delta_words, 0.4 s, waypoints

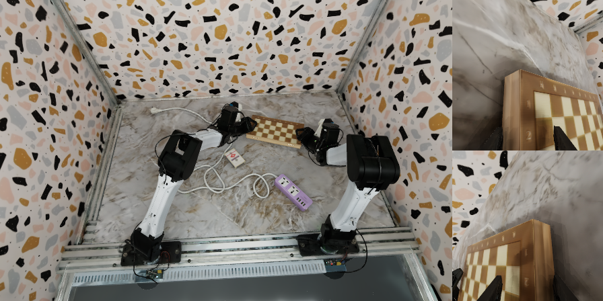R 314 835 621, -27 51 82, 67 71 -23, 50. L 98 845 686, 68 48 55, 68 -71 -21, 47. Camera 879, -2 84 54, 100 2 0

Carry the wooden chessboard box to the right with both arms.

R left 13 up 19 away 2 tipaway 3 ccw 3 tipleft 1 close 1 L right 15 up 29 near 8 tipaway 2 cw 3 tipright 2 close 1
